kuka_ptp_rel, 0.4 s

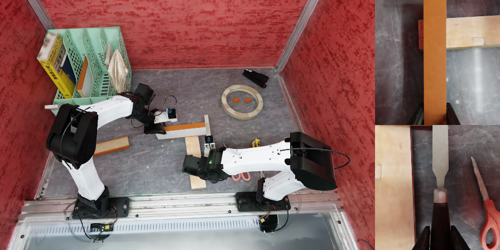R joints 74 83 42 -47 30 70, 144 -121 58, 49 -13 -86, 2 -99 16, 22. L joints -24 104 67 -38 29 60, 303 74 73, 0 -53 -85, -100 -1 1, 22. Camera -164 -1 848, 53 -3 -85, -4 -100 1

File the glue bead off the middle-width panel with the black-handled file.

R: PTP_REL {A1 -10.63, A2 -15.42, A3 -2.29, A4 -4.51, A5 -1.38, A6 -12.24}
R: GRIP(0.0)
L: GRIP(0.0)
